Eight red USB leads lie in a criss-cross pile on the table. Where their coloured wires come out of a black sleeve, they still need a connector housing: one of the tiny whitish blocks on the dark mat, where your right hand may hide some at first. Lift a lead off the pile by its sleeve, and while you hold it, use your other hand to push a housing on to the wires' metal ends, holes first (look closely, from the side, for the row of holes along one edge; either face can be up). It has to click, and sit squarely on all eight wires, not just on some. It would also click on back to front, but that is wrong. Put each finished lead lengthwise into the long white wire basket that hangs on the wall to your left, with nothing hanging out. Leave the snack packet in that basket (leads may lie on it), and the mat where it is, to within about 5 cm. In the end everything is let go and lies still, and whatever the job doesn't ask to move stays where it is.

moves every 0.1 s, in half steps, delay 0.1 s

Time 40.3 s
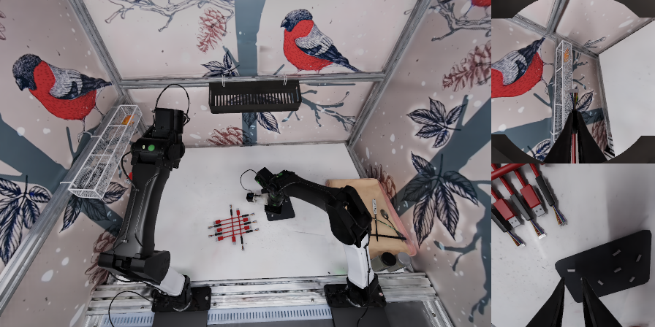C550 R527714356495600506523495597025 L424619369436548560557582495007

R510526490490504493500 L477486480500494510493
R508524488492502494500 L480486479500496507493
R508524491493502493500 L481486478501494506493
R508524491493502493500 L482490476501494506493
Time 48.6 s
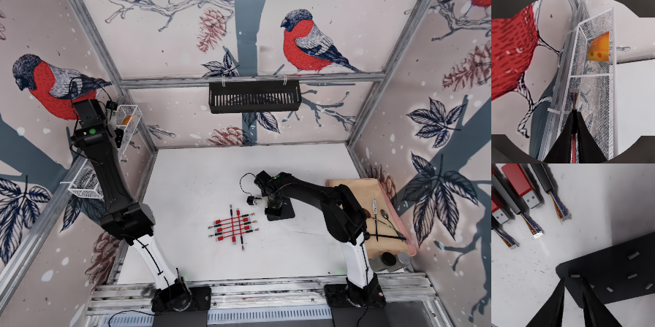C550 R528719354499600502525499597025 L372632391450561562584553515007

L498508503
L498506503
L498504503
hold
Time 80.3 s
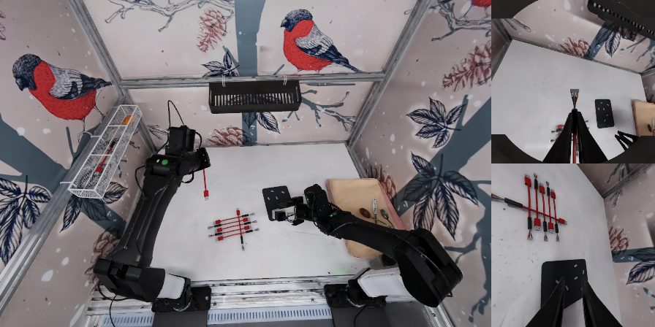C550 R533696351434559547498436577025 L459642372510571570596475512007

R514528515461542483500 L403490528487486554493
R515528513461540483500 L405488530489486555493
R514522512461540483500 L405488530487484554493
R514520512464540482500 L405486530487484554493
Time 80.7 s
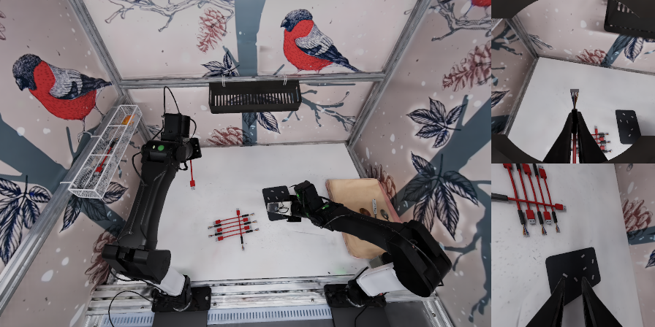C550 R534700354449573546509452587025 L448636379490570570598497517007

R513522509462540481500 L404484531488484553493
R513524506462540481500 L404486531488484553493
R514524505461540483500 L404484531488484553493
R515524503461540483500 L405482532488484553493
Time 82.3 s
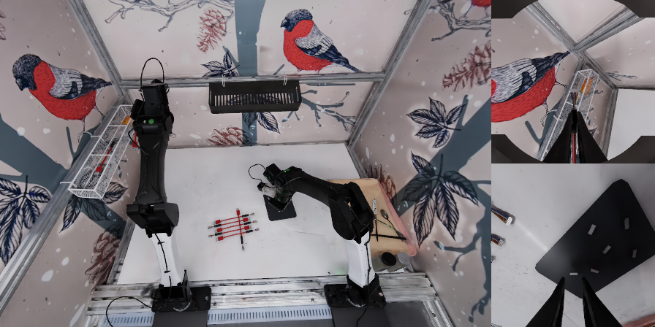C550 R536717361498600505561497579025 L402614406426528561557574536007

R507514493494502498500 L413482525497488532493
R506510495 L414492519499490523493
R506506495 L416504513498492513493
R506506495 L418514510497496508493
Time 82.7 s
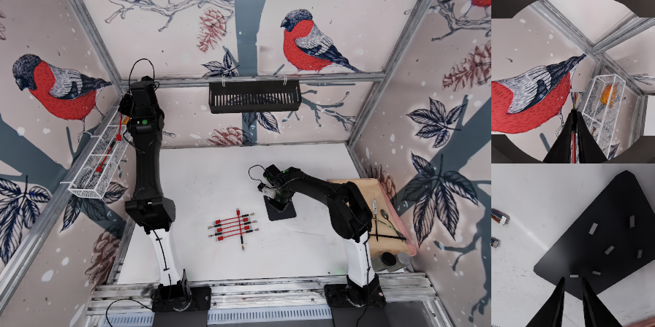C550 R536718361499600504562498578025 L389609409419515557543582539007

R506506495 L427526511496500499493
R506508495 L434538511495504494493
R506506495 L452556511491510484493
R505506493 L466578508486514474493
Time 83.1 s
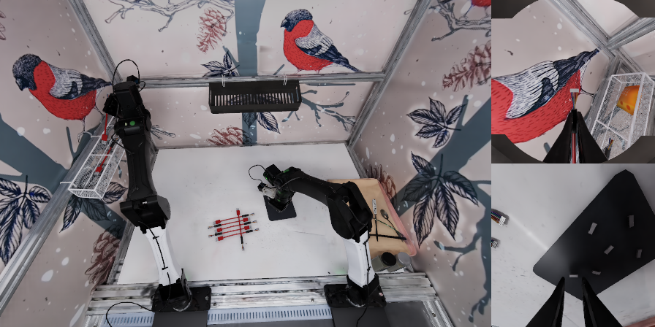C550 R537718361499600504563498578025 L378608408418513556541582541007

R505506493 L482596502484516463493
R502504494 L492606494480518455493
R501502496 L499602477478518451493
L503594461479518449493
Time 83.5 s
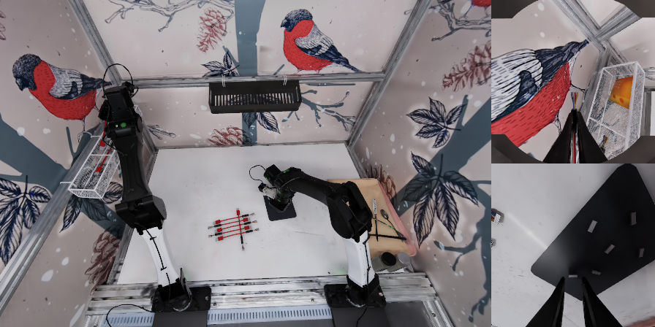C550 R537719361499600503563498578025 L374617407425527561555577533007

L507574447481514453493
L512552440487512459493
L513528441492510466493
L512516457495506475493
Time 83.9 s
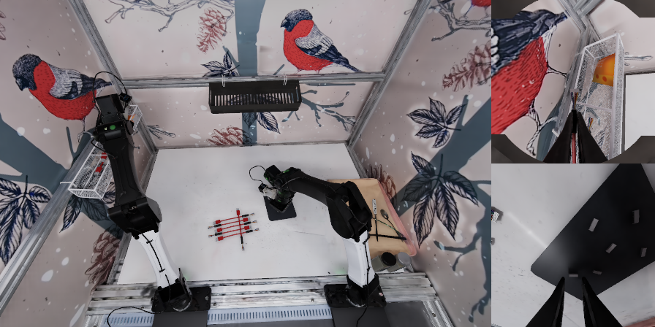C550 R537719360500600502563498578025 L374628401437547562571567521007

L509514465496504478493
L507520468495504479493
L507518468496502481493
L505510465497502483493
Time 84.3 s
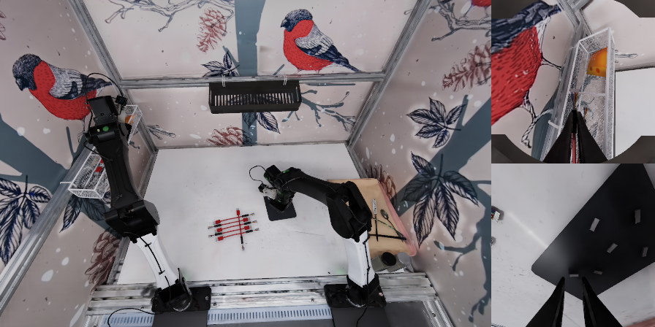C550 R537719360500600502563499578025 L375630398444553564577561518007

L503508463498500484493
L503506471499500487493
L503510471497500486493
L502510472497500486493
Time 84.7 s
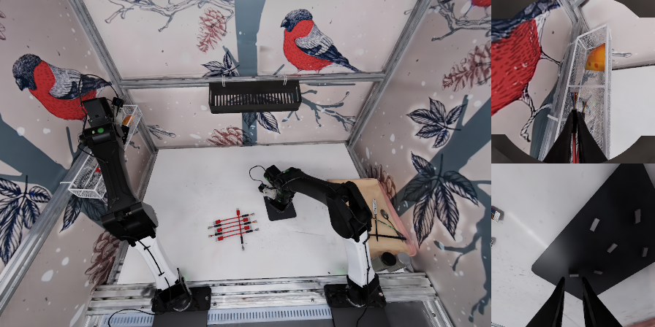C550 R537719360500600502563499578025 L375630395447555564580557517007

L502512475496498488493
L501510477497498491493
L504508481496498492493
L502508482497498493493
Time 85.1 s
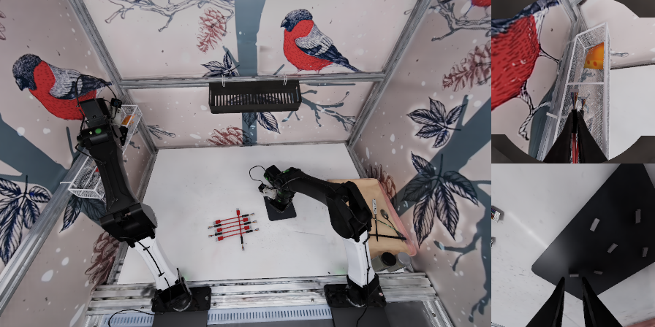C550 R537719360500600502563499578025 L375630394449557565582555516007

L501506481496496495493
L500504483498496496493
L498502484
L498502489
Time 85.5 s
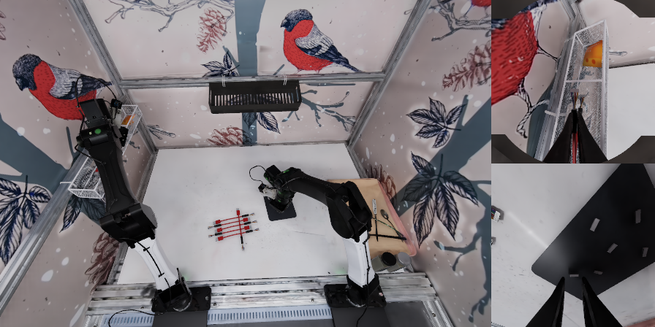C550 R537719360500600502563499578025 L376631392450558564583554516007

L499502494
L500504500
L500504500
hold
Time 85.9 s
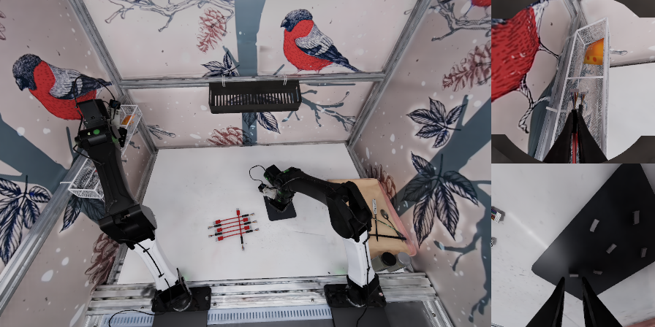C550 R537719360499600502563499578025 L375631391450559563583553517007

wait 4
R501502503502502501500 L499500502500500500514
R500504507503502499500 L499500502500500500513
R500504507 L499500502500500500510
R500504507
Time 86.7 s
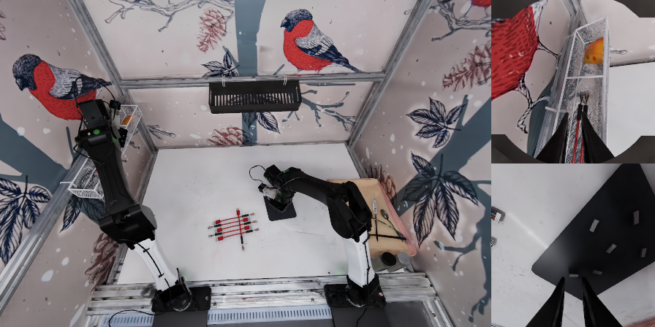C550 R537719360499600502563499578025 L375631391450559563583553517019

R501508506
R502514504501502498500
R503518502499502497500
R506522499
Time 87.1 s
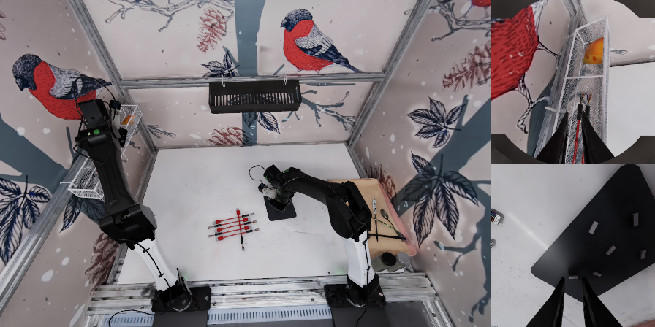C550 R537719361499600503563498578025 L375631391450559563583553517019

R507522497496502495500
R507520497496502495500
R507516497 L499504502
R506510499 L499506502
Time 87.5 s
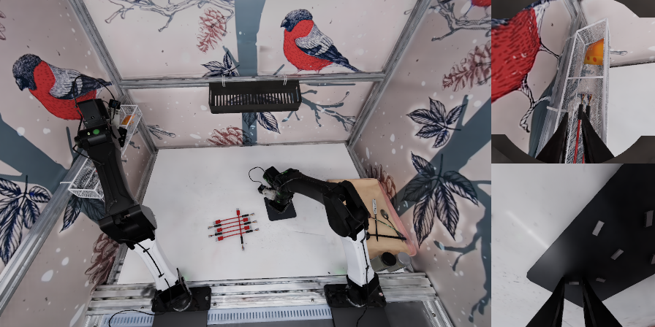C550 R537722360500600501563499578025 L375630391450559564583553517019

R506506499 L499506502
R506506499 L499506502
R506506499 L499506502
R506506499 L499506502
R506506499 L499506502
R506506499 L499506502
R504506498 L499506502
R504506498 L499504502
R504504498 L499506502
R504504498 L499504502
R504504498 L499504502
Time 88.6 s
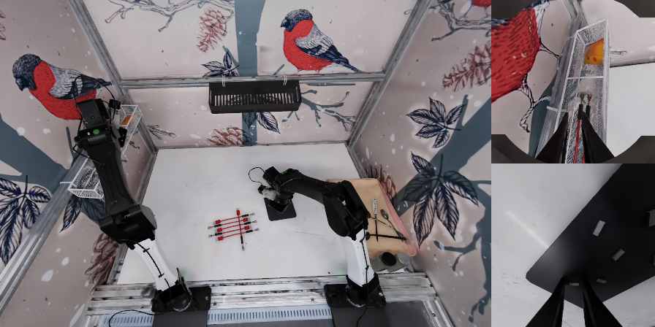C550 R537722360501600501563499578025 L375630391450559564583553517019

R503504499500500500483 L500500500
R500502500500500500483 L502496497498500503500
R503502499500500500491 L511482491499500512500
L519470486500502517500
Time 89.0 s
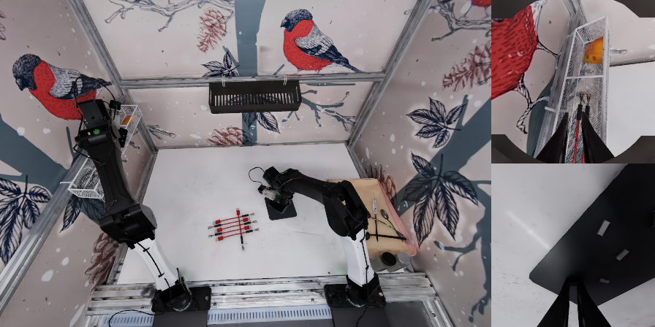C550 R537722360500600500563499578012 L375631391450560563583553516019

R500496500502500501488 L537466482501502527500
R499492502502500501488 L556454478504502534500
R499478502507498505489 L580462482504504534500
R499464502509496508490 L592474490504504529500
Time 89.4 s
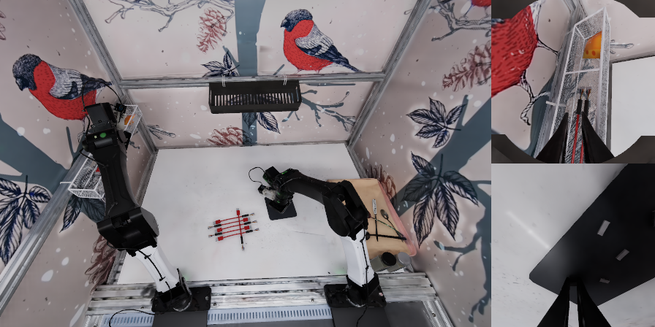C550 R537722360500600500563499577012 L379632389443556561577561516019

R506446492515492517490 L587490489505502518500
R508428484520486528490 L581502485503500509500
R511412473525478539490 L566498470506496502500
R500398476528470551490 L562492455511492498500
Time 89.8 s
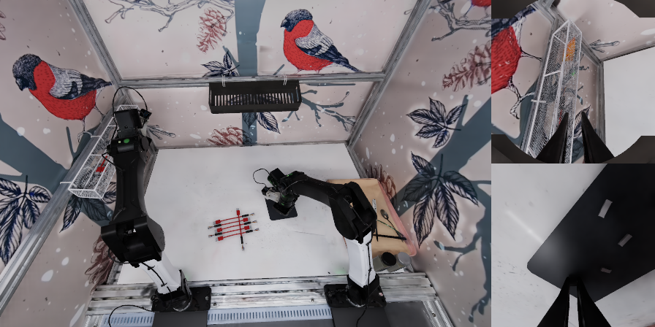C550 R542721357498600502563500578012 L394637388443555561574567509019

R494396474531466557490 L563492446512492493500
R490400472532462560490 L565496443511492491500
R491404467532460560490 L564504445511494488500
R489404463533458559490 L564514442509494487500
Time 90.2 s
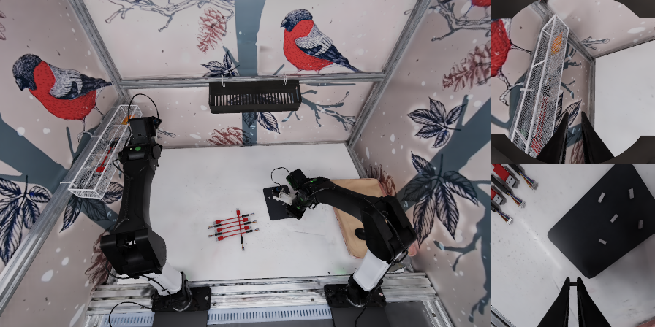C550 R547710350477597510555504584012 L404641382444557560576564510019

R487402462533458559490 L565522440505494486500
R488400460533456559490 L565524440505494486500
R488406460532458556490 L565524440505494486500
R489412459530460552490 L563528439503494485500
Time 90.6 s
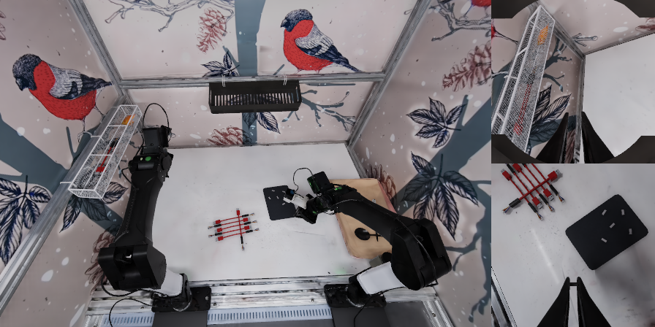C550 R551701344454587516543506590012 L414647375448561560581558510019

R482426463526464544490 L561528440502494487500
R479436471521470536490 L561528440502494487500
R477450477516476526490 L560532437500492486500
R479460481514480519490 L560532437500492486500
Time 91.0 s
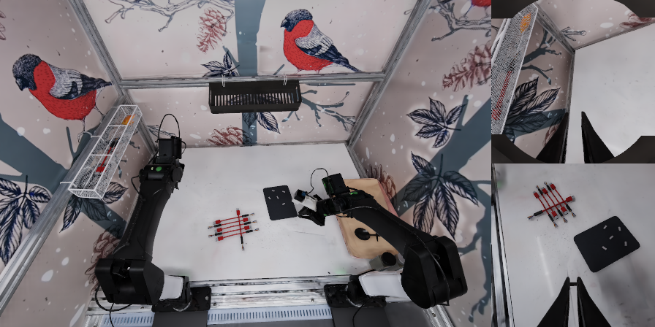C550 R552694341439578516532505595011 L425653368453566559585552510019

R480464484511484515490 L557532437500492486500
R483466486511488515490 L556534436500492486500
R485468487511490512490 L556534436500492486500
R485468487511490512490 L556536436500492486500
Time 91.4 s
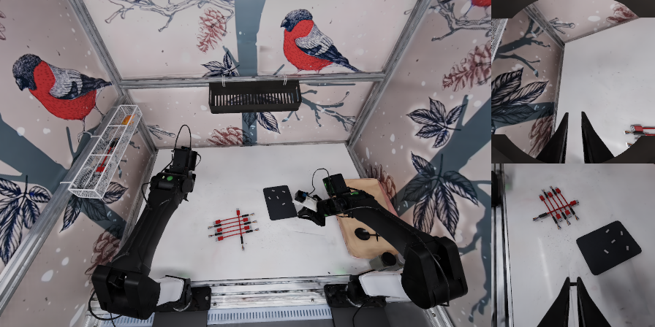C550 R552694340436576515529505596011 L436660361459571558589545509019

R486470493509492511490 L553536437500492486500
R491480496507494507490 L550536437499490487500
R494492498 L550536437499490487500
L549536439499490487500
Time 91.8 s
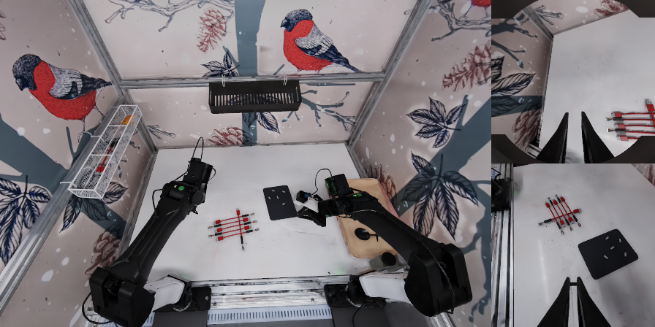C550 R550690339432572516525503597011 L447667353464575556592538508019

L547538438499490487500
L547536438499490487500
L546536439501490488500
L546536439501490488500
